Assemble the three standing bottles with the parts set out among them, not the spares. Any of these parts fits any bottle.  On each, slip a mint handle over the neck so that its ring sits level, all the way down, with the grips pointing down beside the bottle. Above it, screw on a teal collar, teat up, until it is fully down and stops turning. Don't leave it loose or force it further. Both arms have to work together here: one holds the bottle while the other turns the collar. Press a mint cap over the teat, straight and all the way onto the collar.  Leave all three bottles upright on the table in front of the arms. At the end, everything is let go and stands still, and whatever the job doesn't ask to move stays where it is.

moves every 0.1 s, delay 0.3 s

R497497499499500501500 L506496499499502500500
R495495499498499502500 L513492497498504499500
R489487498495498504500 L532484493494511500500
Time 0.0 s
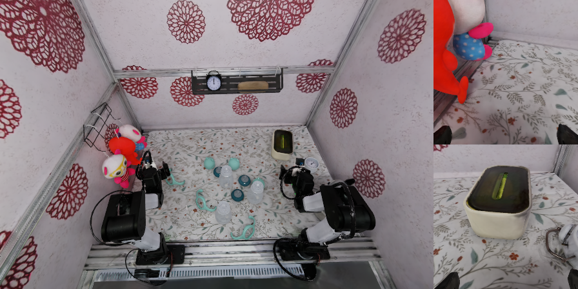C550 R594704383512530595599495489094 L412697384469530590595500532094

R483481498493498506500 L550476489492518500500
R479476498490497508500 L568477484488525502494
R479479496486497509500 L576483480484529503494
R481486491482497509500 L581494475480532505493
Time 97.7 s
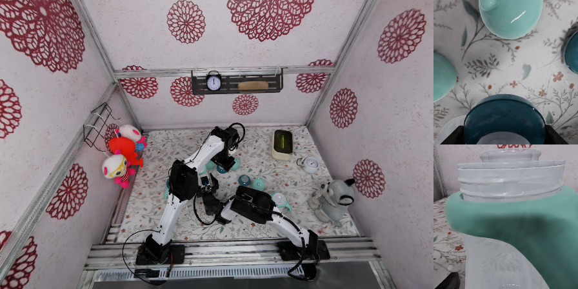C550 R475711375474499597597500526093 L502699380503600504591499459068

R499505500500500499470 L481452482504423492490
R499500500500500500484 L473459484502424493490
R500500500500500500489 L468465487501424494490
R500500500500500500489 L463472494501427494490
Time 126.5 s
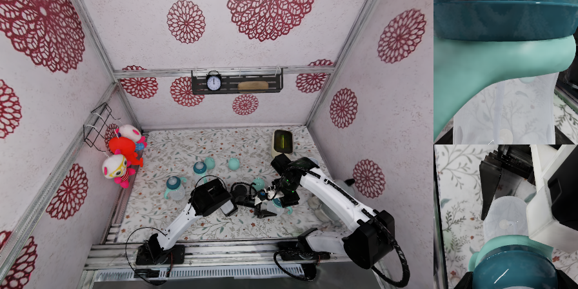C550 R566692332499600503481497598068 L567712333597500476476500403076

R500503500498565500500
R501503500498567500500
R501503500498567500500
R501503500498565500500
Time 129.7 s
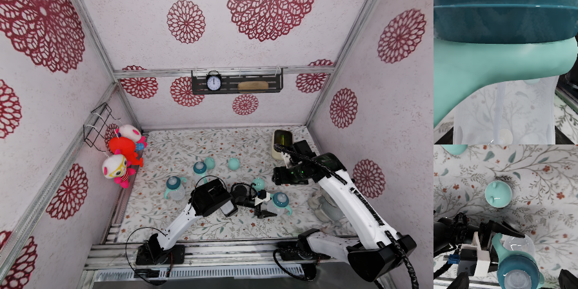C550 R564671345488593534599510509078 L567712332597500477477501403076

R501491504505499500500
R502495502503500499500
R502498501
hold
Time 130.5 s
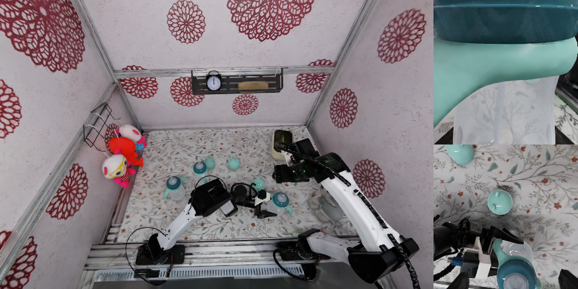C550 R564667347487591540599509511078 L567712332597500477477501403076

hold
L500499499499501500514
L500498499
L500498499499500500516
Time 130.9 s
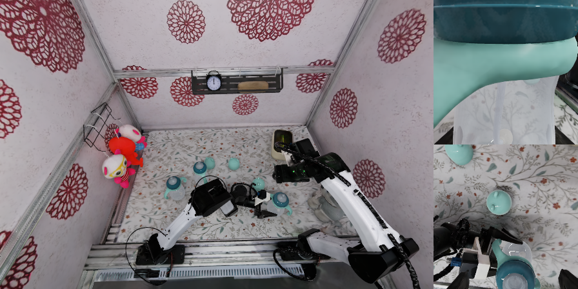C550 R565667347488591540599509511078 L567712332597500477477501403077

L501497502500498500506
L501496504
L501496504
L498493505500497498500
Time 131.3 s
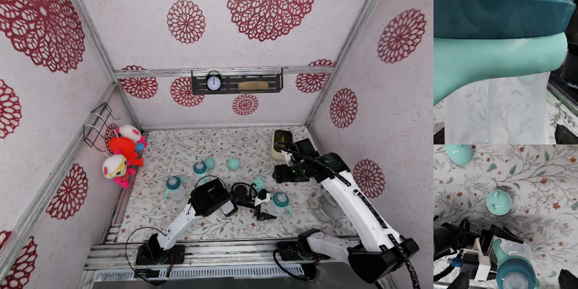C550 R565667347488591540599509511078 L567713331597501474474500403093

L495491506501497497500
L489486508501497496500
L484482509502498495500
L477478513503498495500
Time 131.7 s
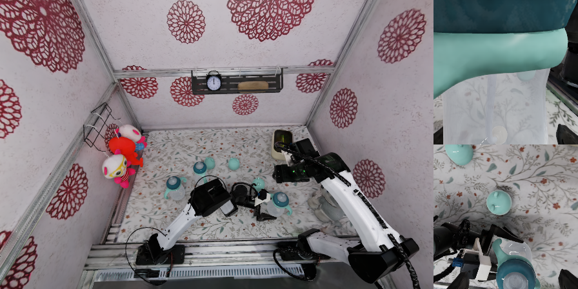C550 R565667347488591540599509511078 L566713330596502474474499403093

L473474516503498494500
L471469519504497493500
L471463519505497492500
L476451519505497493500
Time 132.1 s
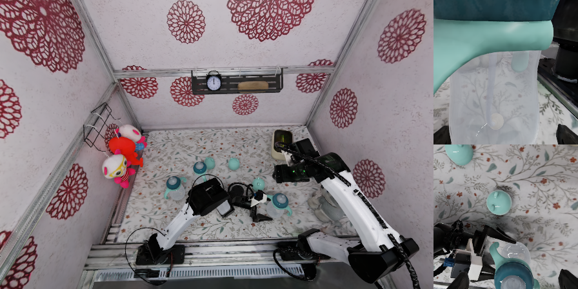C550 R565667347488591540599509511078 L559714330596505473473496404093

L482439519505497493500
L486437528504495499500
L487442537502492504500
L485456546500488512500
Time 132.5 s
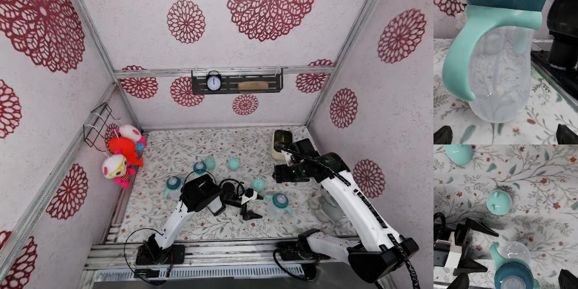C550 R565667347488591540599509511078 L549713333596509475476489404093

L484470550497486518500
L485478554497484522496
L485479557499482523500
L482480560501481525495
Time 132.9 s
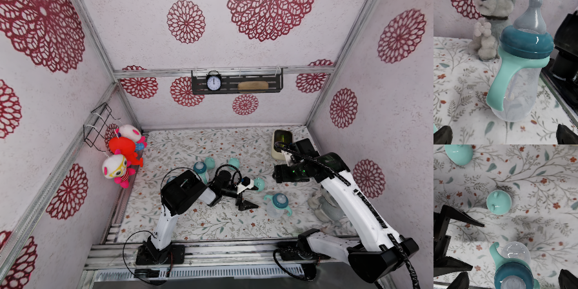C550 R565667347488591540599509511078 L543703343596521481485482403093

L479480561502481526500
R496512506498500499500 L476479564504482528495
R492523511495500498500 L473479566505482529500
R483549523491500494500 L469484568506482531500
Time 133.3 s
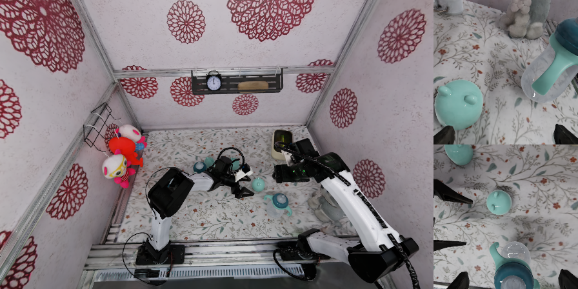C550 R565667347488591540599509511078 L538703357588546492505472404088

R477571530487501491500 L465495568506482534500
R474584534487502490505 L459509569505481538500
R474585535489504491505 L455514571506480540500
R480566527495506494500 L460514561507483533500
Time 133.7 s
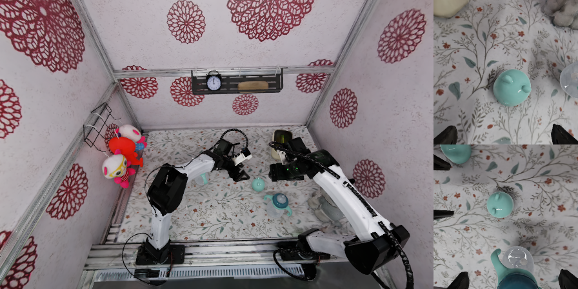C550 R560679352492595531599505511078 L531697376572569504527478406084

R485550518499507496500 L466513549507485527500
R494527508501505498500 L475504532507490517500
R499513503501504498500 L487492525508493508500
R503508499 L493483522509495502500
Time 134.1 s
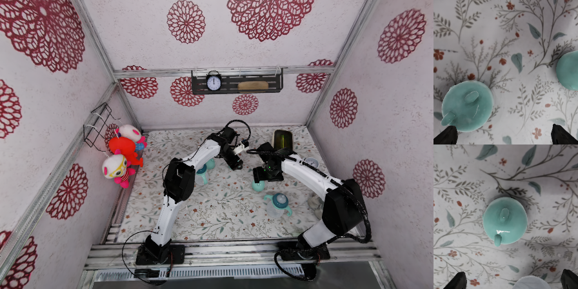C550 R552703361500598520600498507082 L520707392539591511547490412084

R504508495499501497500 L500478524511496499500
R504508494498500497500 L503478526512497497500
R504508493497500497500 L504478527512497497500
R504508493497500497500 L504482524510497496500
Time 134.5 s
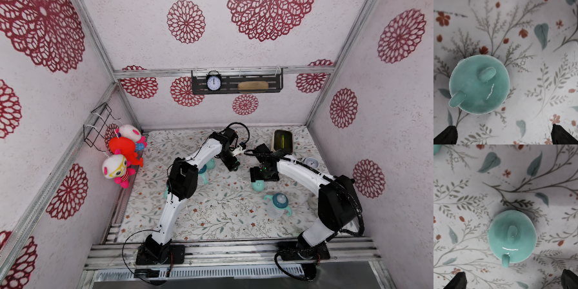C550 R551704363500597523600499504082 L516709391532594509549492413084

R503506494497500498500 L503486519508498497500
R503504495 L502494511505498498500
R502501497 L502498504
R501501497 L502499501
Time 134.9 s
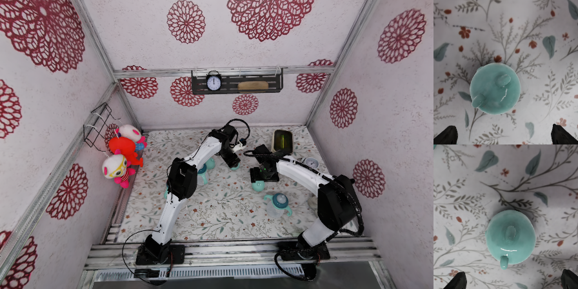C550 R551705363502598522600497504082 L517705397533593517551498414084

R501501498 L502499498
L500500497
L500501496
L500501496
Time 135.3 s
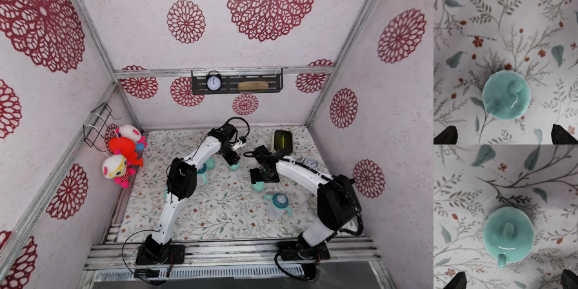C550 R552706362502598520600497504082 L517704399534592521551500414084

L500500496
L501498498
L501496499
L501496499
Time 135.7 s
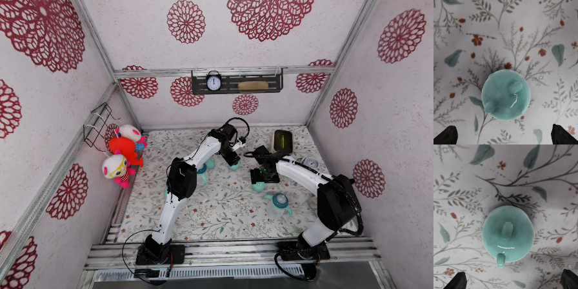C550 R552706362503598520600497504082 L517705398533592520552500415084

L501496499
R497505506503500501500 L505502503501501499500
R494510512504500502500 L508508507503501498500
R494524515504500502500 L512523510503501498500
R493535517504500502500 L514538512
R496538514503500501500 L513548510499500500500
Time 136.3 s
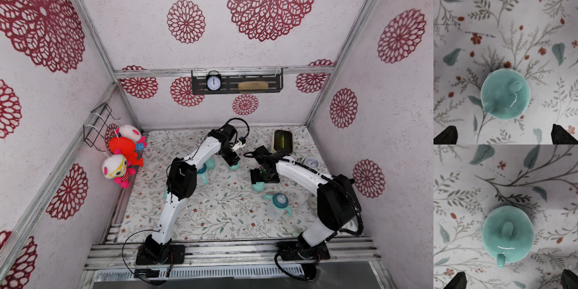C550 R552707362502598521600497504082 L517705399534592520552500415084

R497534513503500501500 L512556506497500501500
R498521513503500501500 L508549502496500502500
R498513510 L506536500497500502500
R499506508502499501500 L504522500
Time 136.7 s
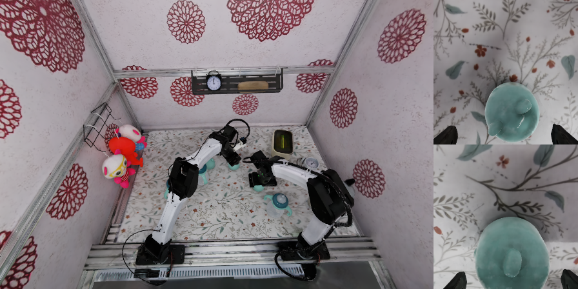C550 R551720363503598519600496504082 L520713402535591522552501415084

R500503505 L503517500
R500501504501499500474 L502516500499500501472
R500500504501500500474 L501516499498500501472
R500500504501500500486 L501517499498500502485
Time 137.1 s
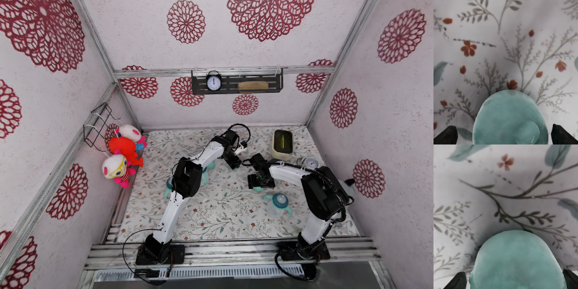C550 R551723364503598520600496504082 L521718402535591521552500415084

R500500504501499500491 L501517498498501502493
R500494504501500500491 L501511498498501502493
R501488503501500500491 L500505498498501502493
R500468503502500501490 L497487496
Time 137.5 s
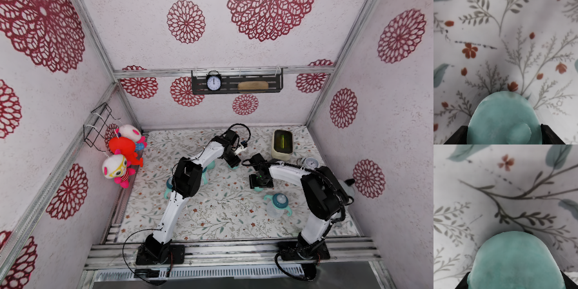C550 R551723364503598520600496504067 L521718403535591522552500415064

R499447503503501501490 L492469494498501502490
R497422499508503504490 L478448488498502502490
R496406493512506506490 L466432484500503502490
R500404475513509507490 L454417476502504501504
